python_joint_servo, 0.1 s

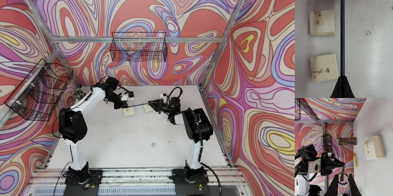R joints 12 113 50 58 -54 86, 423 -81 158, 41 91 -7, -2 -6 -100, 18. L joints -20 116 104 -63 29 58, 397 81 157, 7 -53 -84, -99 -16 2, 5. Camera -120 -60 878, 63 0 -77, -1 -100 0
right.servo_j([0.207, 1.969, 0.869, 1.006, -0.948, 1.494])
right.gripper.move(0.018)
left.servo_j([-0.353, 2.020, 1.822, -1.093, 0.505, 1.006])
left.gripper.move(0.005)

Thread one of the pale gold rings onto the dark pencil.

right.servo_j([0.197, 1.950, 0.857, 1.000, -0.950, 1.494])
right.gripper.move(0.006)
left.gripper.move(0.000)
